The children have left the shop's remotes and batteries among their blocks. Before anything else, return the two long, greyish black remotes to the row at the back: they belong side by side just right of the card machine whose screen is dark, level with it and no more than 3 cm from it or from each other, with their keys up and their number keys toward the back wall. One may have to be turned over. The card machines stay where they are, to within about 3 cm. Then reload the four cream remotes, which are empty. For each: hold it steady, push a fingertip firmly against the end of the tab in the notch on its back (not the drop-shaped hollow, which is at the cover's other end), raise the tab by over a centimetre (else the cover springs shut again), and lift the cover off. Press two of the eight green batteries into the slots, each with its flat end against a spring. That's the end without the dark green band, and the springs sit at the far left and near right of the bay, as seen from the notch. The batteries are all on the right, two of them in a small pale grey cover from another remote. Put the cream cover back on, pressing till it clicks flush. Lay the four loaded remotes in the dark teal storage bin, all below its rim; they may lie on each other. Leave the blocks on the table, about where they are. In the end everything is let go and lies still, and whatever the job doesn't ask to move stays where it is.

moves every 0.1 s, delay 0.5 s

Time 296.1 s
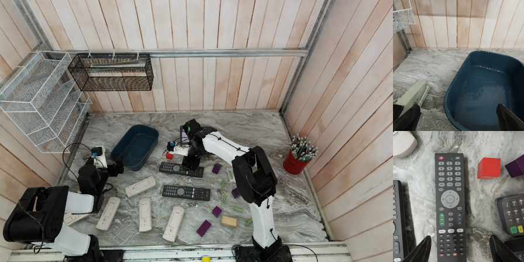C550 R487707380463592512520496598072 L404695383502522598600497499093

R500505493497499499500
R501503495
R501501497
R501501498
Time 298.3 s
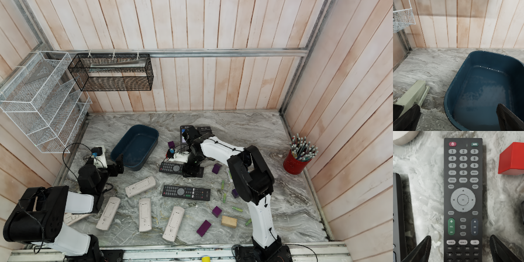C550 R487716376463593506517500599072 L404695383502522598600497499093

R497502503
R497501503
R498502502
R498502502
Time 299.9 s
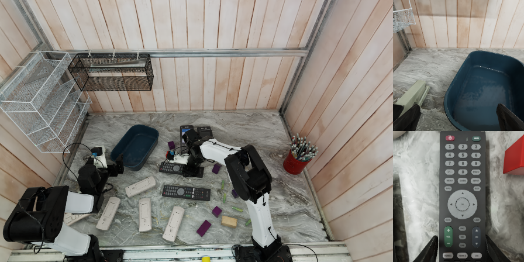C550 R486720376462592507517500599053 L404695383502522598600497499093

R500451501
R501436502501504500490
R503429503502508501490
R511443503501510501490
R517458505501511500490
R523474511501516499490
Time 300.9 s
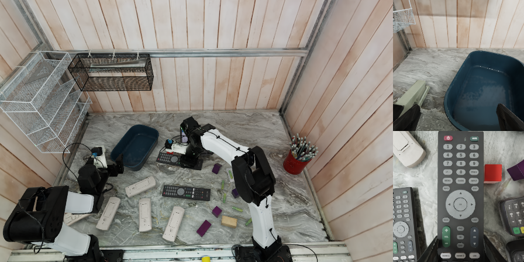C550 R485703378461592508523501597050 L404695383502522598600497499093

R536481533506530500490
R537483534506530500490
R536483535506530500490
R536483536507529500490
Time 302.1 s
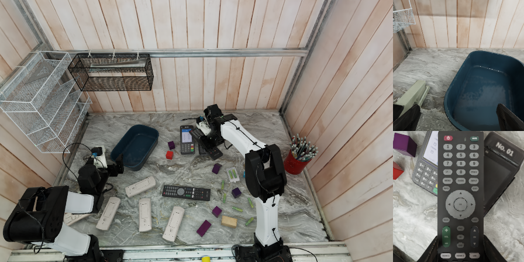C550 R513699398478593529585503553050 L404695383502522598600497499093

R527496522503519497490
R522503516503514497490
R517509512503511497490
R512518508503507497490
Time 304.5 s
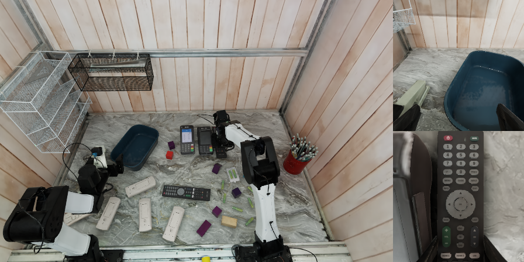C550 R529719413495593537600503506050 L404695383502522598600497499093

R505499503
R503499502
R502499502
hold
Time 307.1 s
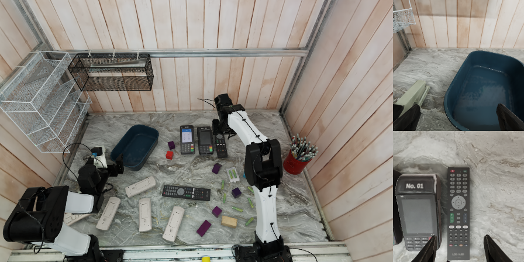C550 R531697415498592540600499506058 L404695383502522598600497499093

R481493474503482503500
R478492472503480503500
R475492471504478504500
R480493474503482503500
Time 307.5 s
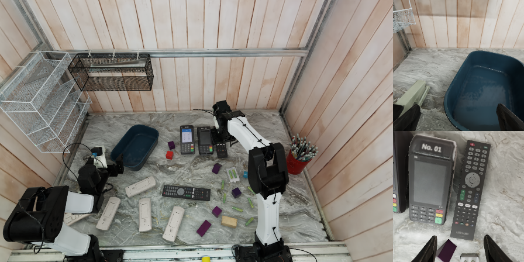C550 R526699404493594535597498524058 L404695383502522598600497499093

R477493471503480503500
R475493469503478504500
R480494473503482503500
R478494469502480504500
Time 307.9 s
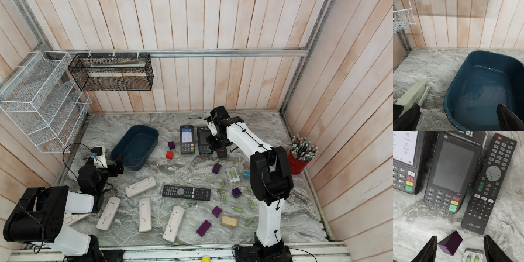C550 R522700396487594533591498541058 L404695383502522598600497499093

R477495467502478504500
R481495472502482503500
R478496468502480503500
R477496466502478504500
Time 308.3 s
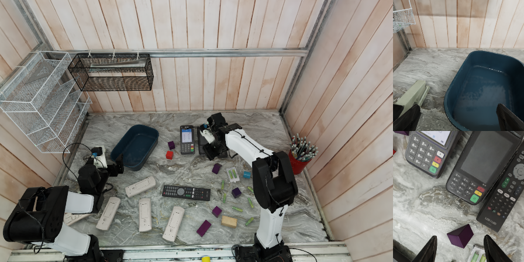C550 R516701387481594530582498557058 L404695383502522598600497499093

R482496470501482504500
R479496467501480504500
R478497465501478504500
R482497469500482503500
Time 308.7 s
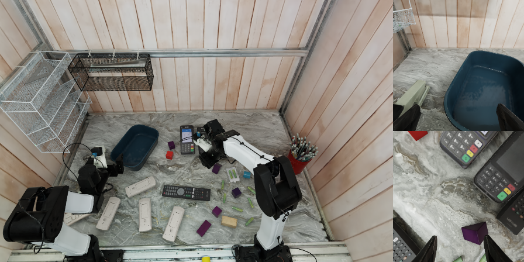C550 R511702379476593526570498571058 L404695383502522598600497499093

R480498466500480503500
R480498464500479503500
R484498467500482503500
R484498468499483504500
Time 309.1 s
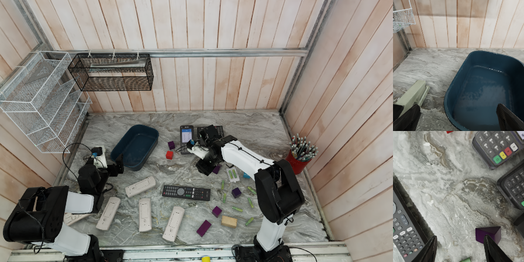C550 R506704371471593522557498582058 L404695383502522598600497499093

R486497471499484504500
R485498470499484503500
R486497472499486503500
R489497476499488503500
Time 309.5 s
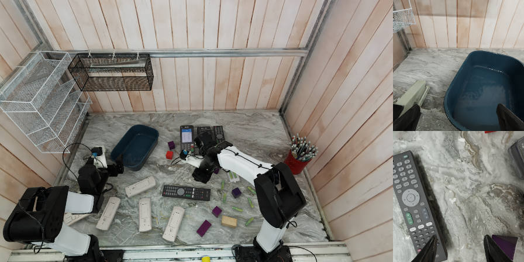C550 R500705363468593516540498592058 L404695383502522598600497499093

R492497479499490503500
R493497481499491503500
R493497481499491504500
R494496484499493504500
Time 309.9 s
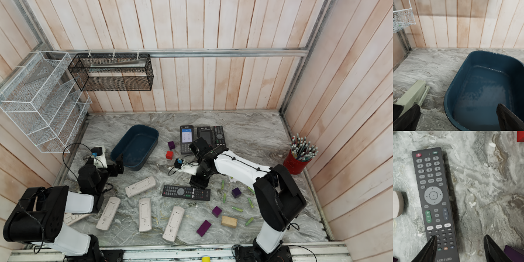C550 R496707356466593510526499597058 L404695383502522598600497499093

R496498486499495504500
R496500488499497504500
R497501489499497503500
R496499489499497503500
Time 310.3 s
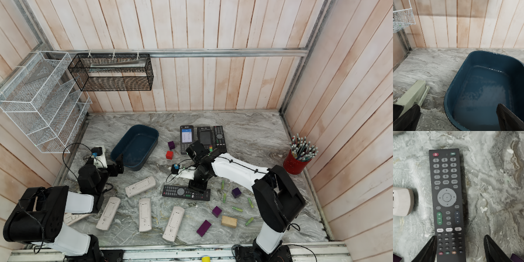C550 R494708352466594507517499598058 L404695383502522598600497499093

R496496491499498503500
R497497490498498503500
R498497490498498503500
R498497490498498503500
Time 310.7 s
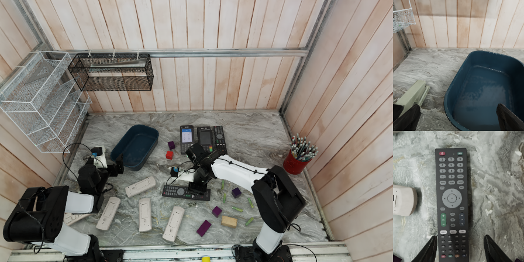C550 R494709351465593507514498599058 L404695383502522598600497499093

R498496491498498502500
R498495495
R499497497
R501499498
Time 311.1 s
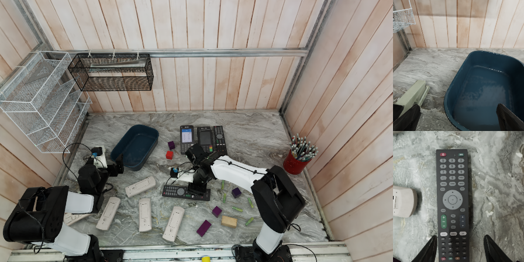C550 R493709351464593507514498599058 L404695383502522598600497499093

hold
hold
hold
hold
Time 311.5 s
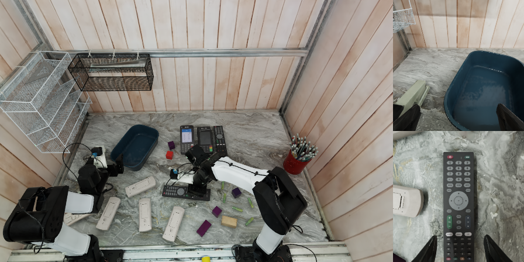C550 R492709349462592505512500599058 L404695383502522598600497499093

hold
hold
R500509501501502501514
R499516501501502501514
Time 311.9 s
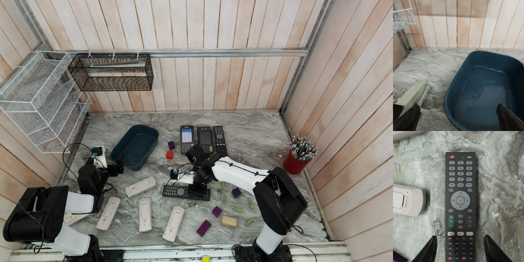C550 R492709348462593504512500599058 L404695383502522598600497499093

R499521501501503501508
R498519503501503501500
R497515504501503501500
R497516504500503500500
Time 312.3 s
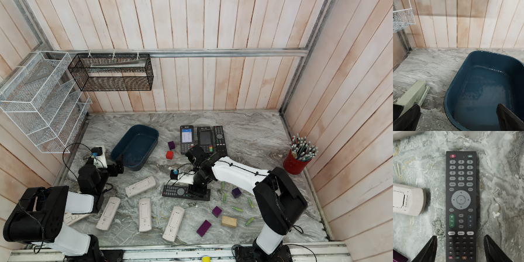C550 R493709348462593504512501599061 L404695383502522598600497499093

R498517503
R499519502499503499500
R500520501499502499500
R500520501
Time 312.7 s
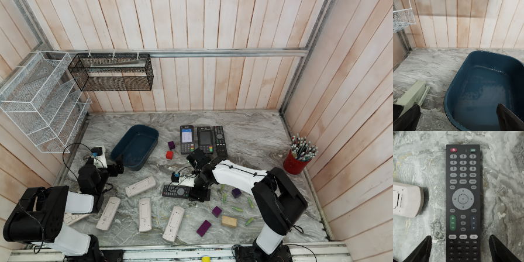C550 R493712347462592505512500599071 L404695383502522598600497499093

R499519501
R499516501
R500513501
R500511501
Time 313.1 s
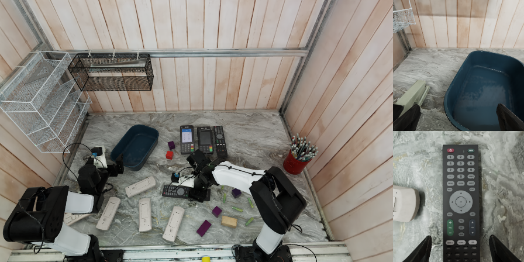C550 R493715348461592506513499599071 L404695383502522598600497499093

R500511500498502498500
R501511500498502498500
R501511500498502498500
R501509500
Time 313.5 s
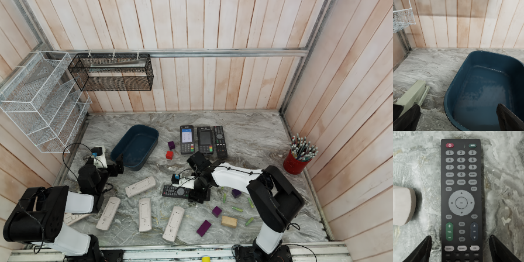C550 R492717348460592507513499599071 L404695383502522598600497499093

R501505500
R501502500
hold
hold
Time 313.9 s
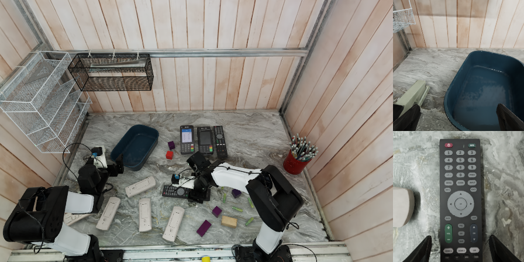C550 R492718348461592506513499599071 L404695383502522598600497499093

R501501500500500499466 L500500500500500500477
R501501500500500499466 L500500500500500500477
R501501500500500499482 L500500500500500500487
R501501500500500499488
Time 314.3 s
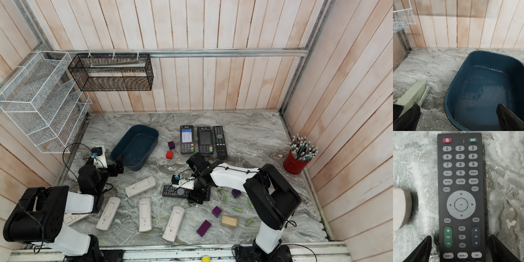C550 R492719348461592506515500599071 L404695383502522598600497499093

R501501500500500499488
R501501500500500499488
R502486502500503499490 L504502495498505501500
R504471503500506499490 L507505489496510503500
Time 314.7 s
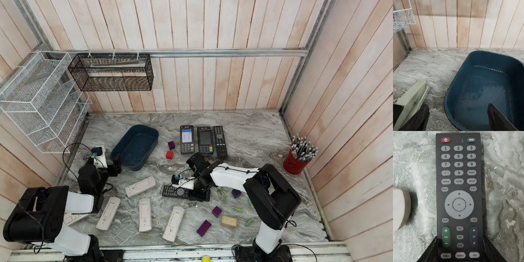C550 R492719348461592506515500599050 L404695383502522598600497499071

R504461505500507500490 L510506486495513504500
R506450510501511501490 L511507483495516504500
R507444515502515503490 L514509483494519505500
R509446516502517503490 L515511482493519504500
R516454521502519503490 L518512480492521505500
R523462527501521503490 L520513478492522505500
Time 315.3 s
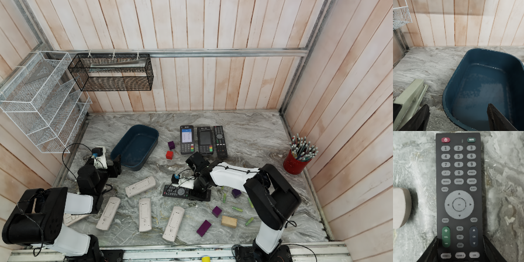C550 R493718348464593506517501598050 L405696382505524597600498495071

R521470525501518502490 L517512480493519504500
R522475529502518503490 L517513480492519504500
R522478532503517503490 L517513480492519504500
R522481535504517504490 L516510481493519504500
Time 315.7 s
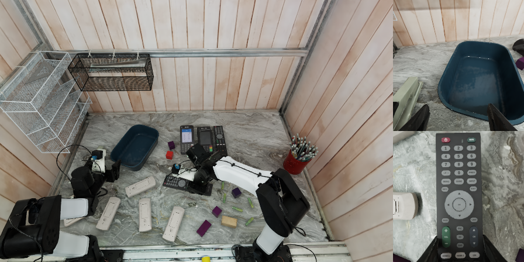C550 R495705351465593511529500596050 L407697378517529594598502481071

R524483539504517503490 L515507482494519504500
R524486541504517503490 L515505483495520504500
R524489540503517503490 L515504483495519503500
R525489541503517503490 L515504481495520503500
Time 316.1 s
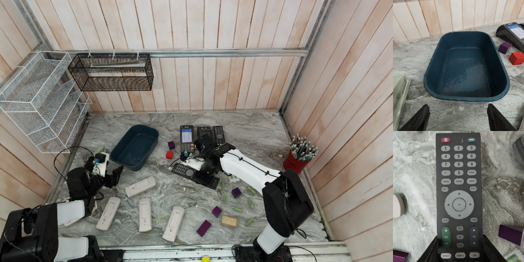C550 R503701359469594516547501588050 L410700373531536588594504465071

R525488542504517503490 L515504480494520503500
R524487542504517503490 L515504480495520503500
R525487542504517503490 L516504479495520503500
R526487543505517502490 L516505478494520502500
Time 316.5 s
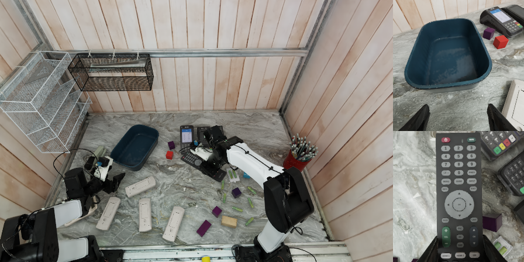C550 R511699369472593522562500578050 L413704368542543579587505451071

R526487541504517502490 L515505478494519502500
R527488541504517502490 L514505478493519501500
R528488542504518502490 L515507476492519501500
R528488541504518502490 L515508476492519501500
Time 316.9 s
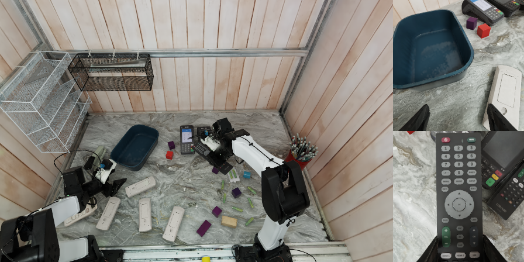C550 R520700380476593526575500566050 L416706363552550569577506437071

R529489541504518502490 L514507476492518500500
R529489540504519501490 L515506477492518500500
R527489537504518501490 L514505479493517499500
R528495536504519501490 L513506483495512498500
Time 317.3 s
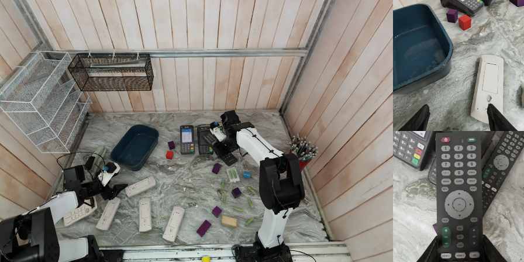C550 R528699391481593531585500552050 L419707359560556557565507425071

R529500536503520501490 L511508486496508497500
R525513531503521501490 L510505489497505496500
R521520526504520501490 L508504490497504495500
R513514518505515501490 L508502491497503495500
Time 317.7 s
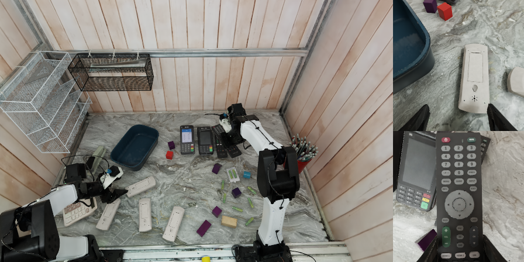C550 R537700402486593534593500536050 L421710354564563544553504416071

R509513516506511501490 L508501492497503495500
R507511515506507501490 L507500492498502495500
R506513514506506501490 L507500492497502495500
R506510512505505500490 L507500493497502495500
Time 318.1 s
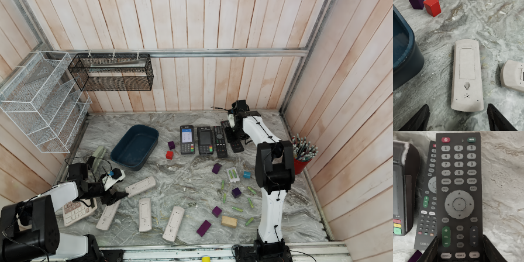C550 R545705410494593535598500518050 L422712352566564539548504412071

R505507512505504500490 L505499495498501497500
R505503512506503500490 L503499497
R504502511506502501490 L502499498
R504503510505501501490
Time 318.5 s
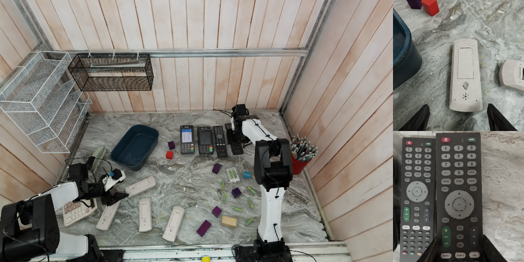C550 R547712412497593536600500508050 L423713351567564538547503412071

R504503510505501500490
R503504510505501500490
R503503509504501500490
R504500509504501500490
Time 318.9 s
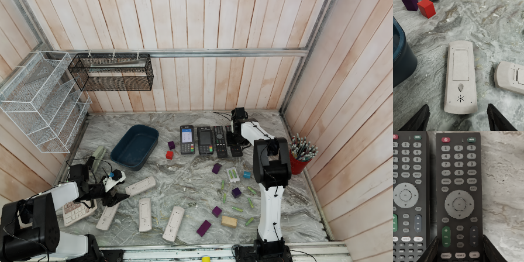C550 R547716412498593536600500506050 L424713350569563536546501411071

R504499507503501500490
R504499506503501500490
R504499505
R504499505
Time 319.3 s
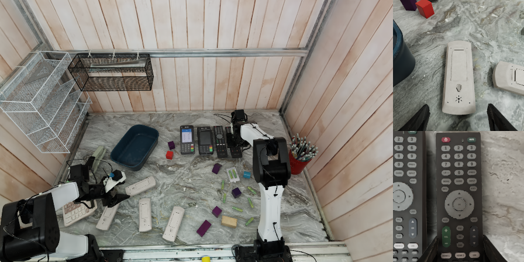C550 R547719413498593537600500505050 L424713350569562536545500411071

R504498505
R503498504
R501498503
R501498503
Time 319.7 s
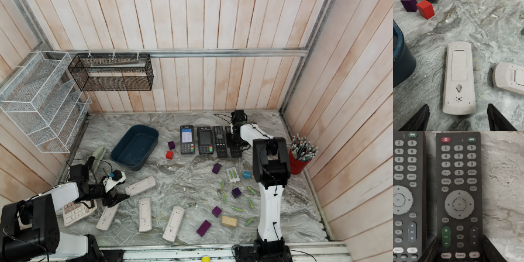C550 R547719414498593538600500505050 L424712350569562536545501411071

R501498502
R501498501
hold
hold
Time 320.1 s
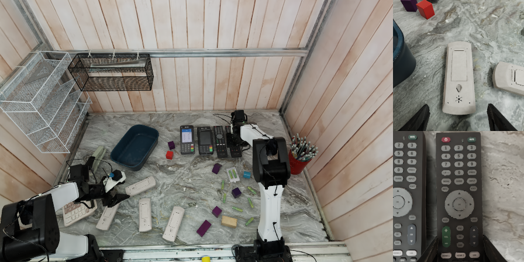C550 R547719414498592539600500505050 L424712350569562536546501411071

hold
hold
R500499500500500500514
R500498500500500500509
R500499500500500500505
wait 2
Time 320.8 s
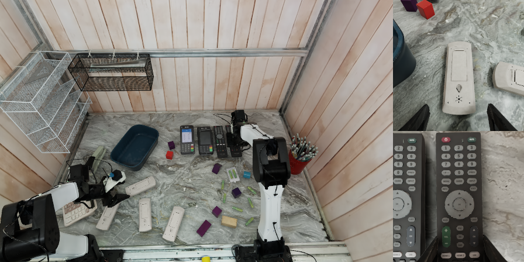C550 R547719415498592540600500505050 L424712350569562536546501411071

hold
hold
R499484499 L501507501500501500500
R499469499 L502514501
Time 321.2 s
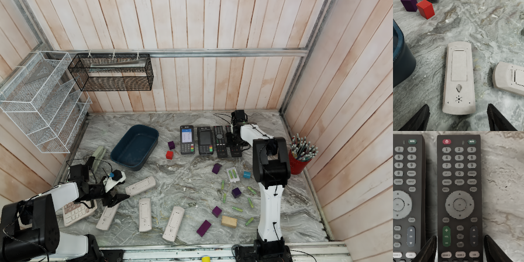C550 R547719415498592540600500505058 L424712350569562536546501411071

R499455499 L503520501499501499500
R495445497498505502500 L502522502
R493441491494510504500 L500521505
R494454489493510503500 L499514506
R487466478490512504500 L499508506
R480481468486513504500 L499503506
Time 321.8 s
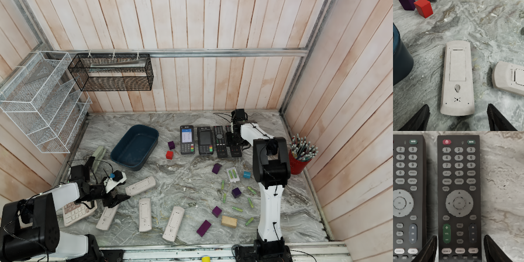C550 R547717415498592539600500505058 L425714349570562535545500411071

R470487461483515505500 L499502504
R465489460483518506500 L500502503
R475497467486515504500 L500502502
R476505465485516503500 L499502502
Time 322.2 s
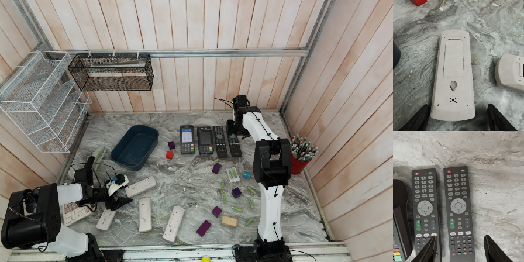C550 R547701417499592539600502497058 L425720349570563534545498411071

R475508464485516504500 L499502501
R474506467486515503500 L498502501
R469505466486515504500 L498502501
R466504465486517505500 L498502501
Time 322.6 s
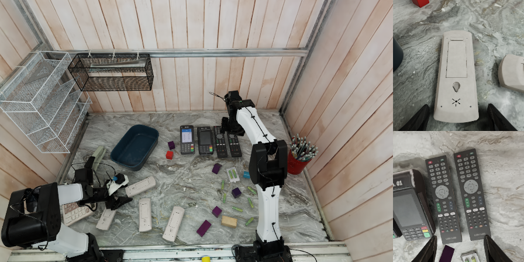C550 R538694410498596529599507484058 L426720350570562535545498411071

R470505468486516505500 L498502501
R468505466485516505500 L498502501
R467505464485517505500 L498502501
R470504466486516505500 L498502501
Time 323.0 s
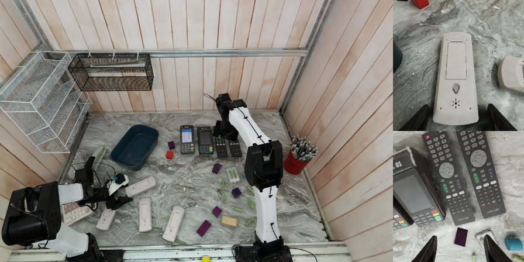C550 R530695401498598519595507471058 L426720350571561534545498411071

R468505463484517505500 L498502501
R469506464484518505500 L498502501
R474506469485515504500 L498502501
R477509472486513504500 L498502501
